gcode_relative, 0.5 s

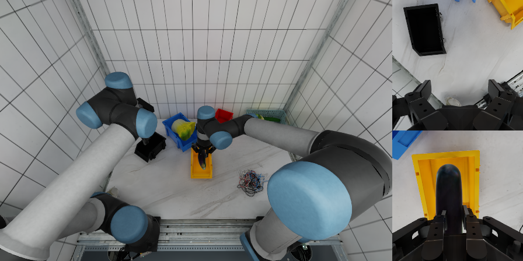R 347 20 140, -9 1 -100, -6 -100 0, 21. L 325 314 320, -2 2 -100, -65 -76 0, 85. Camera -133 56 898, 65 0 -76, 0 -100 -1

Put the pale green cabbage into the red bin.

T1 G91 G1 X0.4 Y0.3 Z-29.9 A0.0 B0.0 C0.0 S0.1
